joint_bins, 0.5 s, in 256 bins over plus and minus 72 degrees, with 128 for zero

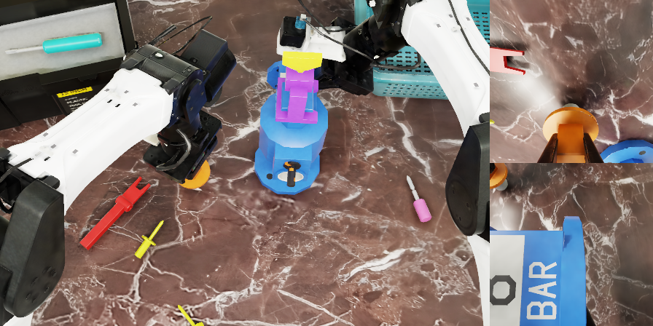R joints 13 140 130 -69 -31 -70, 479 -98 92, 2 55 -84, 100 -6 -2, 9. L joints -31 123 99 -64 -1 -90, 361 89 55, 2 -1 -100, 85 -52 2, 22. Camera 7 -2 857, 41 1 -91, 0 -100 -1

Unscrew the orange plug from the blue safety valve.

128 128 128 128 128 128 0 128 128 128 129 128 128 0
